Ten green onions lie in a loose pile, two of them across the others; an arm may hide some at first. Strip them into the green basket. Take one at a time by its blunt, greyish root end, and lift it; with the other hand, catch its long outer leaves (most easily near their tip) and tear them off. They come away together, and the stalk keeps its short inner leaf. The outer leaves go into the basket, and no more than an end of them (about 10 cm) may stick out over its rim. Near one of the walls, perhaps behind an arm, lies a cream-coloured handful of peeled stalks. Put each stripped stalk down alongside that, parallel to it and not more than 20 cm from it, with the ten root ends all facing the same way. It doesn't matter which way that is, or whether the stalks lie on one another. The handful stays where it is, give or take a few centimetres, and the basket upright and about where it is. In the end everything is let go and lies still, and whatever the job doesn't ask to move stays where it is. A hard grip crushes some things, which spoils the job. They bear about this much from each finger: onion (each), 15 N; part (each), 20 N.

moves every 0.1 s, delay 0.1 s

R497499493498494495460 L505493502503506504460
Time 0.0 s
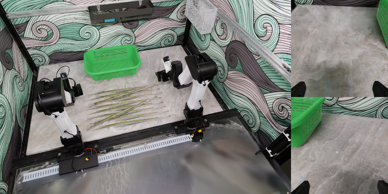C549 R529712495463542583591498542093 L386716457474553581595497532093

R493499486497488490460 L510486504505511509460
R490497479496483486460 L515479506508516512468
R488494478496480484479 L517472509511519515488
R486496477495478483488 L518465511513521516494
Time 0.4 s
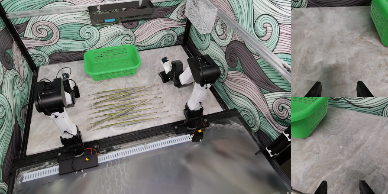C549 R528711490458549577585490552035 L389715458480550584598503521043

R486499476493477482500 L518464512513522517500
R487502473492477481500 L519464511513522517500
R486503471492477481500 L519465510514522517500
R485502469492476481500 L518466509514522517500
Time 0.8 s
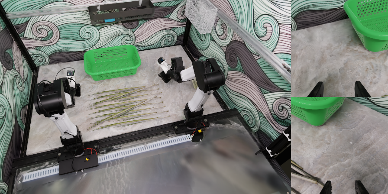C549 R524710485454560565570479568033 L395707461492539592599516501043

R487502469492476482500 L518466508514522518500
R488500469492477482500 L520465508513522518500
R489500468493477482500 L520463508514522518500
R488499468493477482500 L519460509515522518500
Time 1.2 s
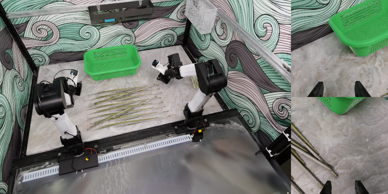C549 R520710478454573551550474583033 L400702462507532595594529483043

R490498469493477482500 L518458510516522518500
R492497470493478482500 L518459510515522518500
R494499470493479481500 L519460509515522517500
R495502469492479480500 L514469506512517513500
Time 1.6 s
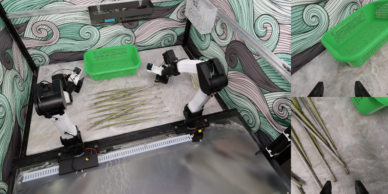C549 R515708471456582538526471592033 L405693465522523595584545470043

R497504468491479480500 L509479502508511508500
R498504469491480479500 L505487500505506505500
R499502469491480479500 L502489500503504503500
R499502469492480479500 L501490501503502502500
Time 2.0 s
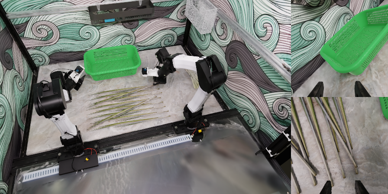C549 R512709464464590525504474597033 L407691466529520594579551465043

R500501469492480480500 L500490501503502502500
R501502469492480479500 L499490501503501501500
R501502470491480479500 L499491501
R504502477493486484500 L500495501
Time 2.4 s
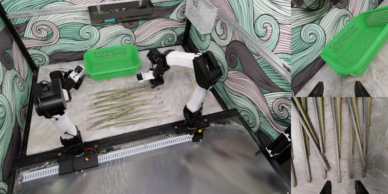C549 R507709456478597513477482596033 L407688466530518594577553465043

R506504479493487485500
R507505480494488486500
R503505481494487486500
R504503485495491489500
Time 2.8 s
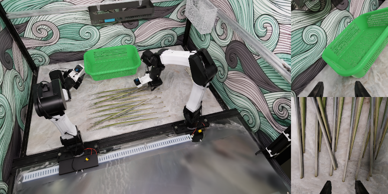C549 R506710452487599508465488593033 L407688466530517594577553465043

R506503489495492490500
R507504492496493491500
R506506493495491490500
R506508493495491490500
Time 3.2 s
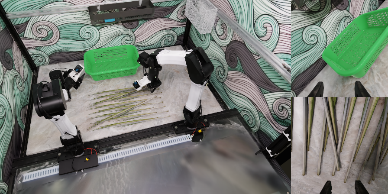C549 R506713450494600505457493590033 L407688466530517594577553465043

R506508493495490490500
R506504492496492492500
R506501492496494494500
R505498493497497496500
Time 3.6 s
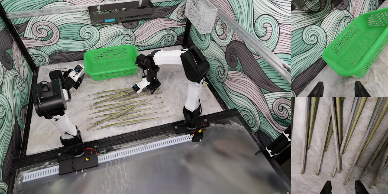C549 R506715450499600503451497587033 L407688466530517594577553465043

R505497493497498496500
R505498493497498496500
R505498493497498496500
R505499494497498497500
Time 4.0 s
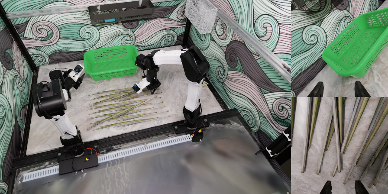C549 R507715449501600502450498586033 L407688466530517594577553465043

R504500495497499497500
R503500497
hold
hold
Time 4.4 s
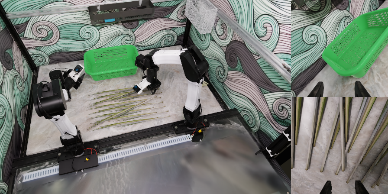C549 R508715448503600500449502586033 L407688466530517594578553465043

hold
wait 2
R498508501
R497517502500499501500
R497523502
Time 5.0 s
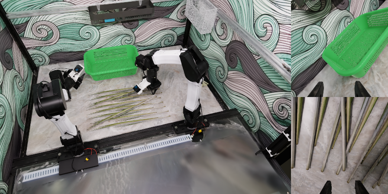C549 R507716449503600500449502586033 L407688466530517594578553466043

R498526501500498501500
R498523501
R497515502
R497513502
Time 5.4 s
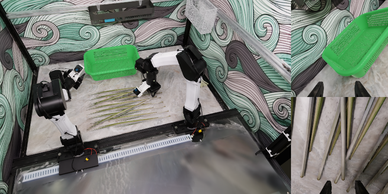C549 R507722449504600500447502585033 L407688466530518594578553466043

R498513501
R500515500500499500500
R500516499
R500515499
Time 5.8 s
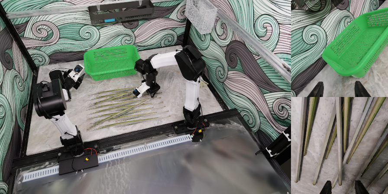C549 R507724449503600500447501585033 L407688466530518594578553466043

R500514499
R500510499
R501508499
R501506498
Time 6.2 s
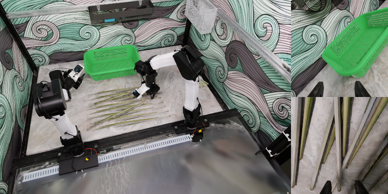C549 R506726450503600500447501584033 L407688466530517594578553466043

R502506498
R502506497
R502506497
R502505498
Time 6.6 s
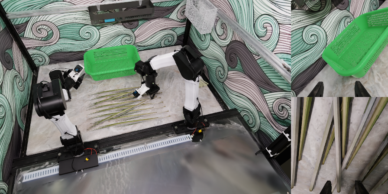C549 R506727449503600500446501584033 L407688466530517594578553466043

R501503499
hold
hold
hold
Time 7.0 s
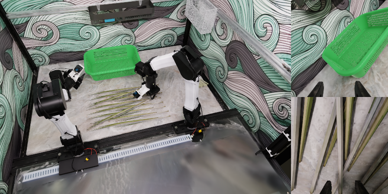C549 R507727449503600500446501584033 L407688466530517594578553466043

hold
R501503500
R501506500
R500509500
R500509501
R499509501
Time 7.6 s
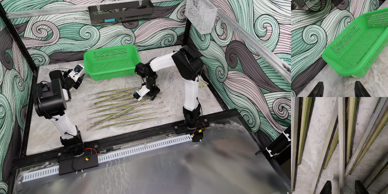C549 R507729449504600500446502584033 L407688466530517594578553466043

R499508502
R498508502
R498508502
R499509502
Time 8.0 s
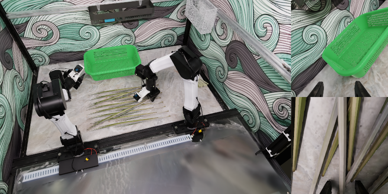C549 R507732449504600500446502584033 L407688466530517594578553466043

R500500500
R500500500
R500499500
R499498501
R499497501
R500496501
R500495501
R500494500
R500494500
R500494500
R499489501
R498484502
R498484502
R497485503
R497487503502500502500
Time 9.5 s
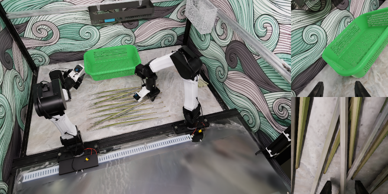C549 R507731448505600499446504584033 L407688466530517594578553466043

R497488503502500502500
R497489504502500503500
R497489504502500503500
R497491503502499502500
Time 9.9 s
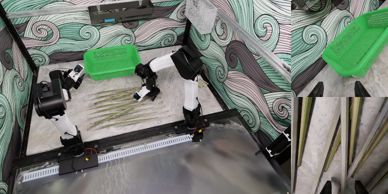C549 R507730448504600499446503584033 L407688466530517594578553466043

R497494503
R499498501
hold
hold
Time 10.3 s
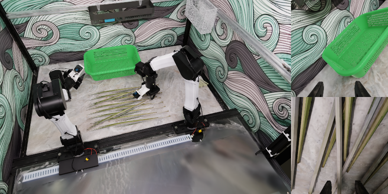C549 R506728449503600501446501584033 L407688466530517594578553466043

hold
hold
R501501500500500500475
R501501500500500500475
R501501500500501500488
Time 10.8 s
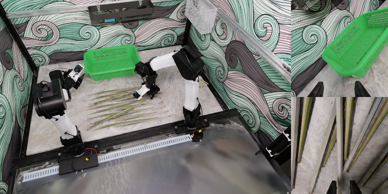C549 R506728449503600501445501584013 L407688466530517594578553466043

hold
hold
hold
R500486500500507503500
R500471500499514506500
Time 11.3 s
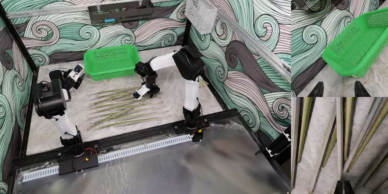C549 R506728449503600501446501584005 L407688466530517594578553466043

R499471499499513506500
R497464500498516508500
R497462498497519509500
R498470497497516507500
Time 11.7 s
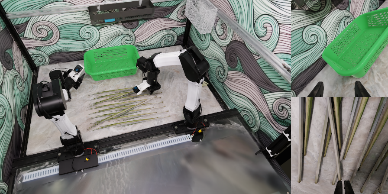C549 R506719450497600502456496590005 L407688466530517594578553466043

R498465497497518508500
R498462497496519509500
R498469498496516507500
R497464500497518509500
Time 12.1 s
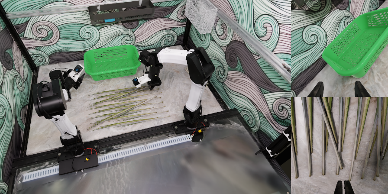C549 R507708450490599503472494596005 L407688466530517594578553466043

R497462499496519509500
R497469499497516508500
R497464501497518509500
R498461501496519510500
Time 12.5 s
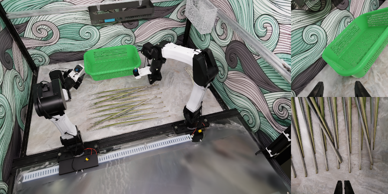C549 R507696451482598505490493599005 L407688466530517594578553466043

R497468502497516508500
R497467502498516509500 L514498502
R497468501497516508500 L529496504
R497467502497516509500 L536495504
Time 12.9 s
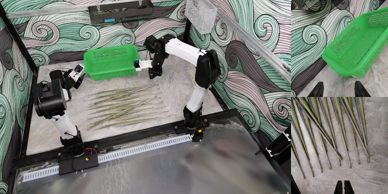C549 R507687452477597507506495600005 L411688467531518593577553464043

R497463505498517510500 L537493503
R498463504498518510500 L534492503500496500500
R498465504498517509500 L531493503500495500500
R497464504498517510500 L531494504500495499500
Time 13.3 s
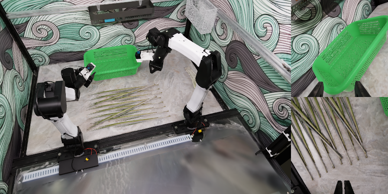C549 R507676454471595511522495597005 L426687468534518592575554462043

R497465504497517510500 L529494504500494499500
R497466504498517510500 L527492505500495499500
R497476503498512507500 L516491505500495499500
R497487502498508505500 L511490507501494499500
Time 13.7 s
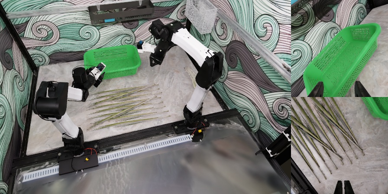C549 R508667456467593515535498593005 L437687468534519592575554462043

R497494501498505503500 L510492506500495499500
R496496502499503503500 L513494505500496499500
R495495503500502503500 L512496505
R494495504500501504500 L509497505
